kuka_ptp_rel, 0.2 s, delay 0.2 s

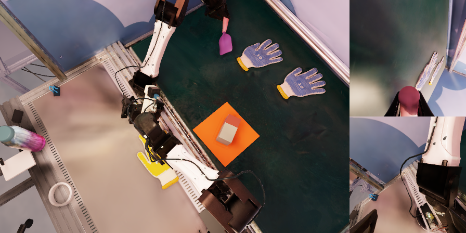R joints 103 110 66 25 20 39, -50 243 166, 15 94 -30, 80 -30 -51, 98. L joints 28 139 113 -51 49 -23, 509 410 56, 45 -62 -64, 48 -44 76, 24. Camera -103 -73 898, 16 24 -96, 83 -56 0

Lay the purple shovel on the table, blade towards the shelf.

R: PTP_REL {A1 2.72, A2 0.33, A3 1.32, A4 -2.60, A5 -1.08, A6 -2.62}
R: GRIP(98.8)
L: PTP_REL {A1 -1.68, A2 -0.05, A3 1.34, A4 -4.36, A5 -3.55, A6 3.03}
L: GRIP(0.0)
